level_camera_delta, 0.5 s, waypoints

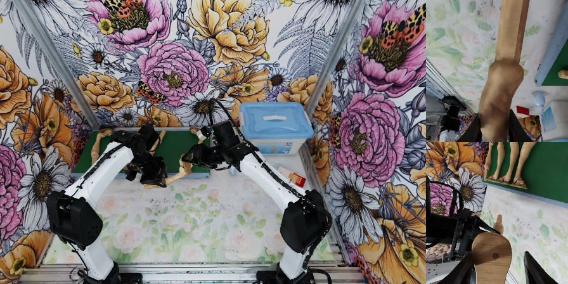R -87 644 458, -84 52 16, 55 79 27, 57. L -187 715 408, 38 92 -7, 7 5 100, 29. Camera 901, 0 76 65, 100 0 0

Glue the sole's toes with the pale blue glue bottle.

R603554547573525485501 L536514477506552475471
